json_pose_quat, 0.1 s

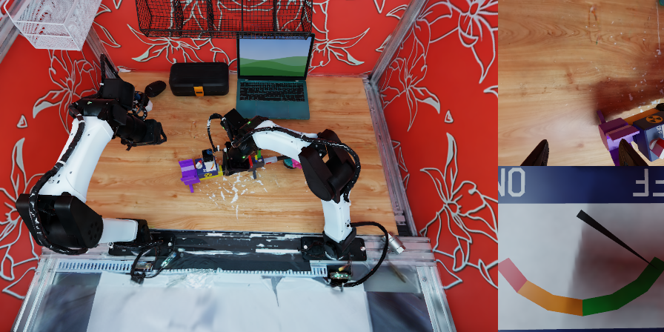R 251 46 56, -12 44 -89, 97 24 -1, 33. L 285 262 182, 32 -21 -92, -2 -98 21, 60. Camera -154 -33 869, 46 0 -89, 2 -100 1
{"right": {"position": [0.251, 0.046, 0.056], "rotation": [0.191, -0.598, -0.765, -0.140], "gripper": 0.033}, "left": {"position": [0.285, 0.262, 0.182], "rotation": [0.107, 0.981, 0.008, 0.162], "gripper": 0.060}}

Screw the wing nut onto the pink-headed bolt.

{"right": {"position": [0.254, 0.049, 0.051], "rotation": [0.189, -0.599, -0.765, -0.143], "gripper": 0.021}}
